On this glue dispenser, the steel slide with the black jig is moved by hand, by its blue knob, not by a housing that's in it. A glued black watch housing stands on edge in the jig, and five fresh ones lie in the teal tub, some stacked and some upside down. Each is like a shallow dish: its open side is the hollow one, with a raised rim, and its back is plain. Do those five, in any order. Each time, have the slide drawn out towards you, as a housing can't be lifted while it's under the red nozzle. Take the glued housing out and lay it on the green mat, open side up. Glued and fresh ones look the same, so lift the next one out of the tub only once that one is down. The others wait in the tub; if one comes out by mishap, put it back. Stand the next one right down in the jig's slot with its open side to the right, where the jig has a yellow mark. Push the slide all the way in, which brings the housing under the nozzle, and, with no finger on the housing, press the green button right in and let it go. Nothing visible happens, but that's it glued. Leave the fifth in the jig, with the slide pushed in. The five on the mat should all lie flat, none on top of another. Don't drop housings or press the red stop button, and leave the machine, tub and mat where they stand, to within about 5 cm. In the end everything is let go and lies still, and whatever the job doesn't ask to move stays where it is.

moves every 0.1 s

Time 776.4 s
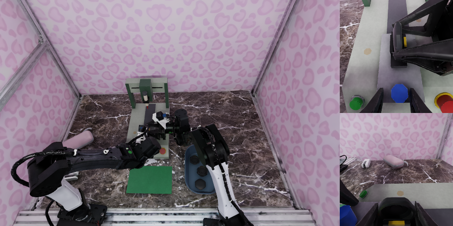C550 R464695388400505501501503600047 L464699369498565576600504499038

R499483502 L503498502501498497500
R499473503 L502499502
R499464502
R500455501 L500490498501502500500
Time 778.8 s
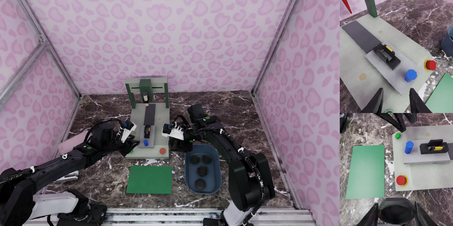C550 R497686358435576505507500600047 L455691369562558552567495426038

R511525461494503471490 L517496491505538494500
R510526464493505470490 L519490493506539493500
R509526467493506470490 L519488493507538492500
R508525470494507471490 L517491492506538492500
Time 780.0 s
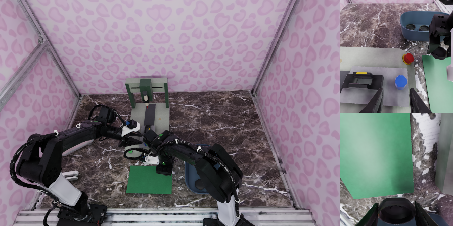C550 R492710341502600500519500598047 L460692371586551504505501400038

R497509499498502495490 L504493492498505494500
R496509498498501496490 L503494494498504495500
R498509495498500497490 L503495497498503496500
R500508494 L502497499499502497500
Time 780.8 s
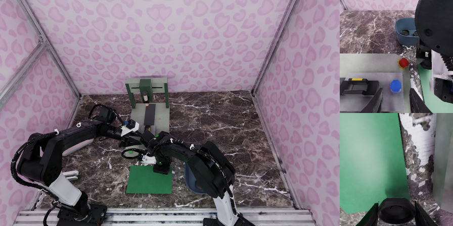C550 R488715344502600502521498598047 L461690369589546500500499400038

R507513489496499496490
R508511488496499496490
R508509487496499496490
R508506487496499496490
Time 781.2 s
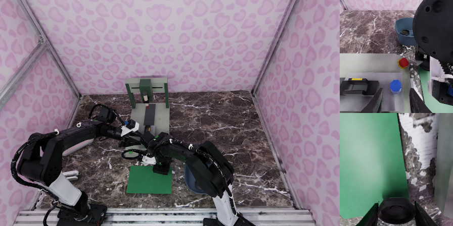C550 R488716344502600502521498598047 L461690369589546500500499400038

R508505487496499496490
R509505487496499496490
R509505487496499496490
R508504489496499496490
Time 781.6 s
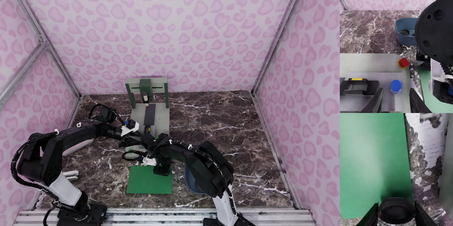C550 R489717343503600500521499598047 L461690369589546500500499400038

R506501492497499497490
R504500495
R503500497
R501500498
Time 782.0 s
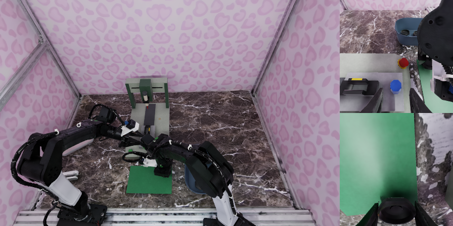C550 R490717341505600498520500598047 L461690369589546500500499400038

hold
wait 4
R500503501
R500505501
R500507501
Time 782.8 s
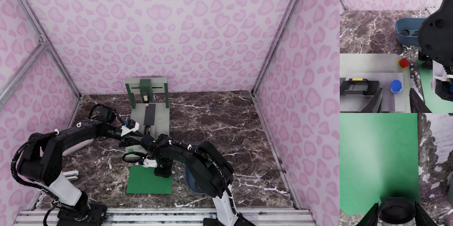C550 R490718341506600498520501598047 L461690369589546500500499400038

R499509501
R498507502
R498504502
R498502503
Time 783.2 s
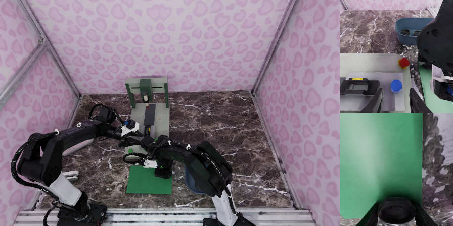C550 R491720340506600497520501598047 L461690369589546500500499400038

R498501502
R498501502
R498501502
R498501502
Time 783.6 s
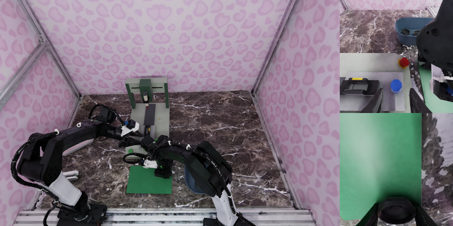C550 R490720341506600498520501598047 L461690369589546500500499400038

hold
hold
hold
hold
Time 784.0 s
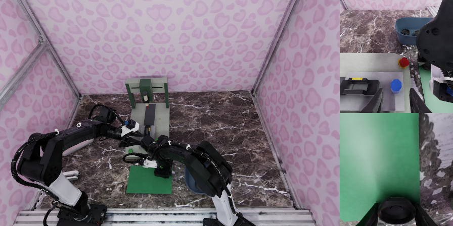C550 R490720341505600498520500598047 L461690369589546500500499400038

hold
R501500500500500500517
R501499500500500500517
R501490499500500500513
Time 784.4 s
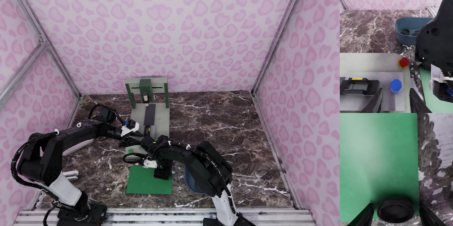C550 R490720341505600498520500598062 L461690369589546500500499400038

R502480498
R503470497
R502459499501502501500
R507449499503508503500
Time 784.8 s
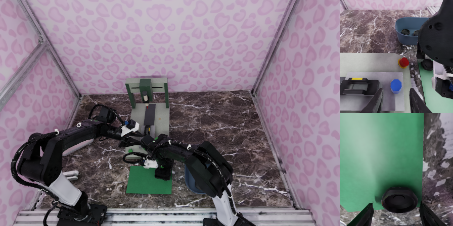C550 R492716340508600496521502598063 L461690369589546500500499400038

R514443499503514503500
R515452498503515502500
R520458497502519502500 L502504500
R525464497501523502500 L504508500
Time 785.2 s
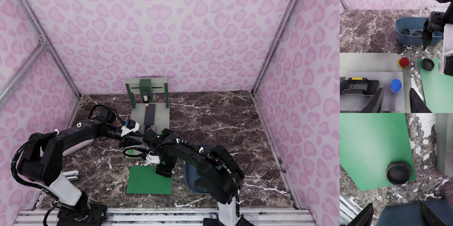C550 R495705338506600498532500595063 L461691369589546500500499400038

R531469497501527502500 L506511500
R534474496501529502500 L508511501
R534484494500529501500 L509510502
R533490495500528501500 L511509501
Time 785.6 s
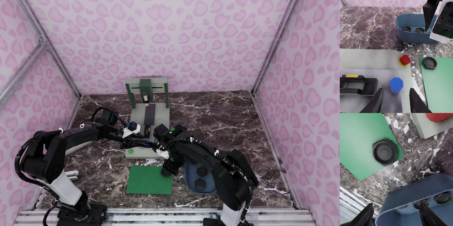C550 R506700338505600497556499583063 L462695369588547500501498400038

R532493496501528502500 L511510501
R532493497502529502500 L510510502
R530492499503529503500 L508506503
R528492501504529503500 L506501503
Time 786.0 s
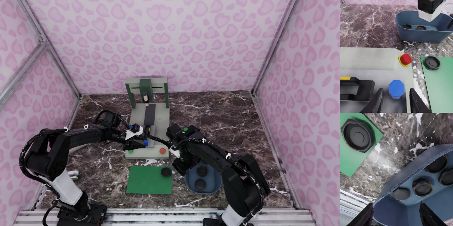C550 R517700336506600495576499565063 L464698370588547500501498400038

R528494502504528503500 L504498502
R528494502504528503500 L504498500
R526494502504526503500 L503498500
R522494503504524503500 L503498499
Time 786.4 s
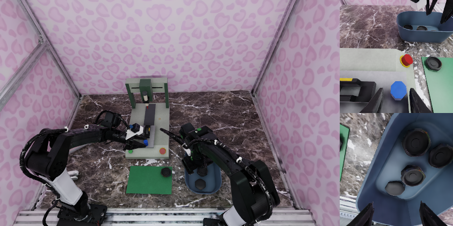C550 R526700336504600494591498542063 L465698370589546501501498400038

R517494503504520503500 L503499499
R510494503504514503500 L502499500
R508494502504512503500
R508493502504511503500
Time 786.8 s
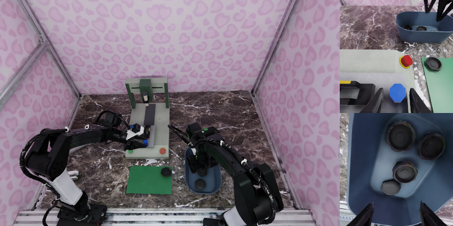C550 R530701335503600494595499530063 L465698370589546500501499400038

R509493502504511502500
R509493503504511502500
R509494503504510502500
R510494503504510502500
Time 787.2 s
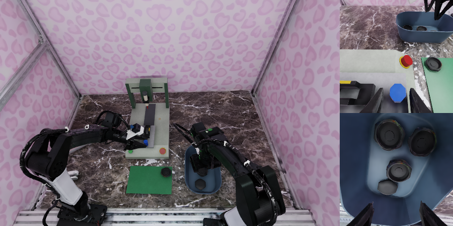C550 R533701335503600494598499522063 L465698370589546500501499400038

R507494502504508502500
R504493502504506502500
R501493502504504502500
R501493503503504502500
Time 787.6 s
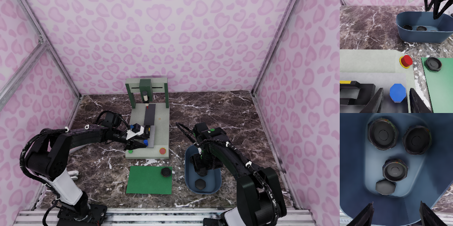C550 R535701335502600495598499518063 L465698370589546500501499400038

R501493503503503502500
R501493503503503502500
R500494502503502501500
R499495502503502501500
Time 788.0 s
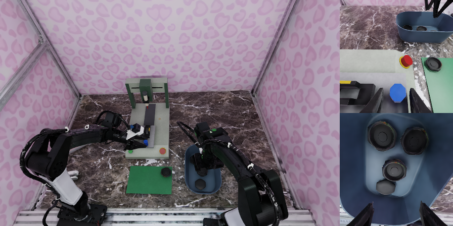C550 R535700336501600497599500516063 L465698370589546500501499400038

R499497501
hold
hold
hold
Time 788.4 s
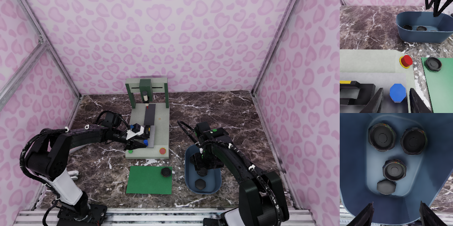C550 R535699336501600498599500515063 L465698370589546500501499400038

R497512508 L501499499500500500474
R495523515 L502499498500500500474
R496524513 L502499498500500500486
R497528510 L502499498499500500495
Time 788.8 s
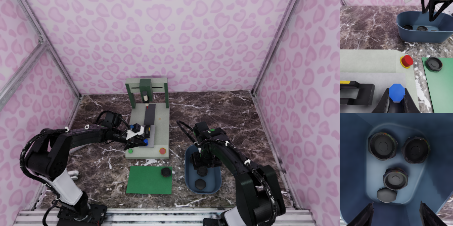C550 R534704339500600499599500514063 L465698370589547501501499400019

R498526507 L502499497499500500495
R498522505 L502499497499500500495
R499522503 L502499497499500500505
R500520502 L502499497
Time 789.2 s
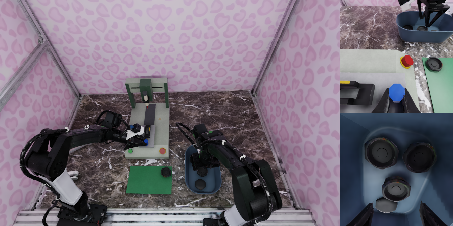C550 R533709340500600499599500514063 L465698370588547501501500400019

R500519500 L502499497
R500518500 L502499497
R500517500 L502499497
R500515499 L502499497
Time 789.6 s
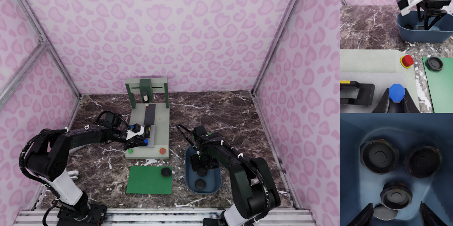C550 R533713341500600500599500514063 L465698370588547501502500400019

R501515498 L502499497
R501515498497499499500 L502499497
R501516497497499499500 L502499497
R501514497497499499500 L502499497
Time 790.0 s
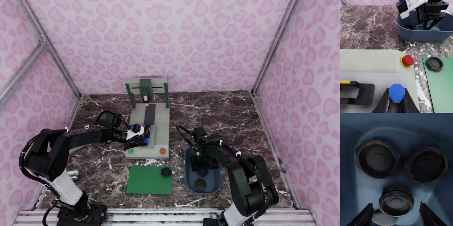C550 R533715341500600500599500514063 L465698370588547501502500400019

R501510497 L502499497
R501508497 L502499497
R501507497 L502499497
R501507496497499499500 L502499497
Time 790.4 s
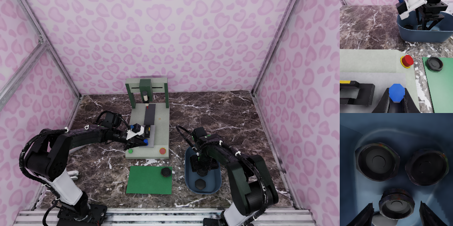C550 R533716341500600500599500514063 L465698370588547501502500400019

R502507496497499499500 L502499497
R501506496497499499500 L502499497
R501504497 L502499497
R501502499 L502499497
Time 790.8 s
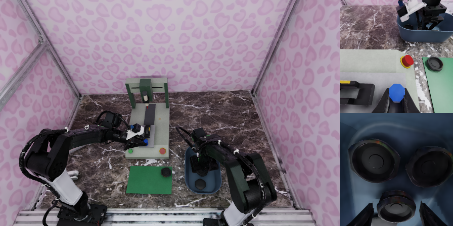C550 R533717340501600498599500514063 L465698370588547502502500400019

L502499497
L502499497
L502499497
R500500499500500500475 L502499497
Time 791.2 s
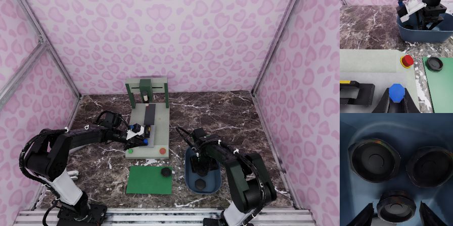C550 R533717340501600498599500515057 L465698370588547502502500400019

R500500499500500500475 L502499497
R500500500500500500486 L502499497
R500500500500500500491 L502499497
R500500500500500500491 L502499497
R500500500500500500491 L502499497
R500490500 L502499497
R500480500 L502499497
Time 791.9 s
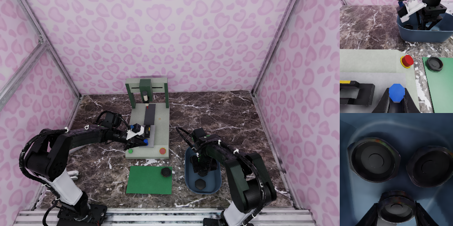C550 R533717340501600497599500515048 L465698370588547502502500400019

R500461500 L502499497
R499443503 L502499497
R494434511507496503490 L502499497
R491435513510491505490 L502499497
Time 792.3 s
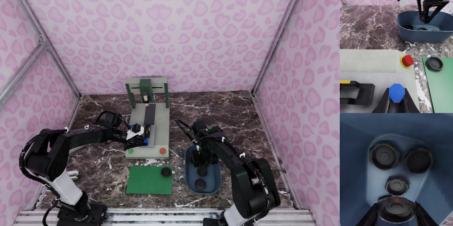C550 R532703343499600500599500516048 L465698370588547502502500400019

R488453514511486507490 L502499497
R485468517513482508490 L502499497
R482478521515480509490 L502499497
R478480527517479510490 L502499497
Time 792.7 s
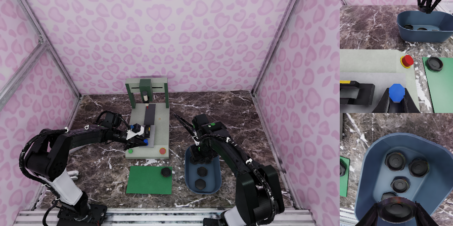C550 R529696347492599508595505532048 L465698370588547502502500400019

R476478532520479512490 L502499497
R475477535522479513490 L502499497
R475475536523479513490 L502499497
R475475537524479514490 L502499497
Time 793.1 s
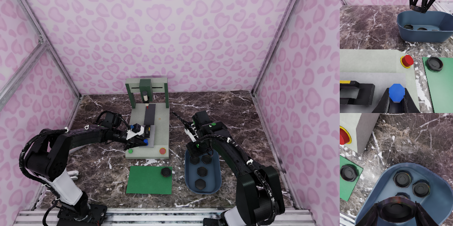C550 R524694355480596519586508550048 L465698370588547502502500400019

R475475536524479514490 L502499497
R474476535523478514490 L502499497
R473477533522478515490 L502499497
R471478532521478516490 L502499497
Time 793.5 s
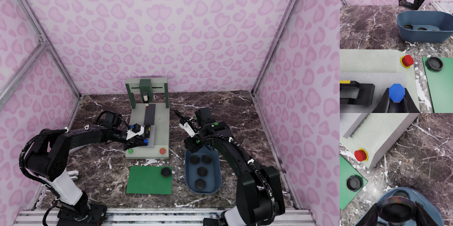C550 R518690364463588530574508567048 L465698370588547502502500400019

R470480530520479518490 L502499497
R469482529519479519490 L502499497
R467482527518480520490 L502499497
R467481525517480521490 L502499497
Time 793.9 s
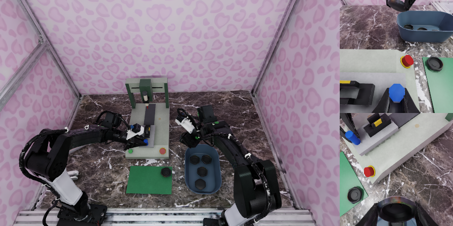C550 R511689371445577532559509580048 L465698370588547502502500400019

R466480523516480523490 L502499497
R466478521515480524490 L502499497
R466476520515480525490 L502499497
R465474519515480525490 L502499497
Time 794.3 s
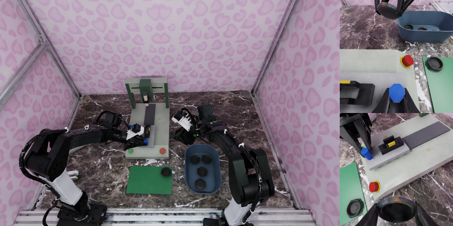C550 R502690376426562527543513589048 L465698370588547502502500400019

R466470520516481526490 L502499497
R466467521516481527490 L502499497
R467465521517481527490 L502499497
R468465520516481527490 L502499497
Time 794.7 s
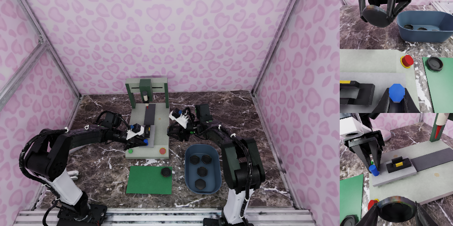C550 R493688381411542518526513596048 L465698370588547502502500400019

R466466517515481527490 L502499497
R464467516514481527490 L502499497
R458471513513483524490 L502499497
R453474509512485521490 L502499497
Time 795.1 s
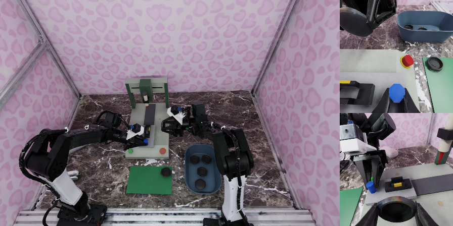C550 R484687386402520508510510599048 L465698370588547502502500400019

R459474505511488517490 L502499497
R465476504509492513490 L502499497
R472477505508496510490 L502499497
R475480505507498507490 L502499497
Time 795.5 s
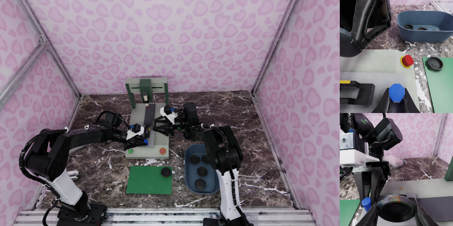C550 R474686387400509502503507600048 L465698370588547502502500400019

R477484505506498506490 L502499497
R482487505505499504490 L502499497
R485490506504500503490 L502499497
R487492506504501503490 L502499497
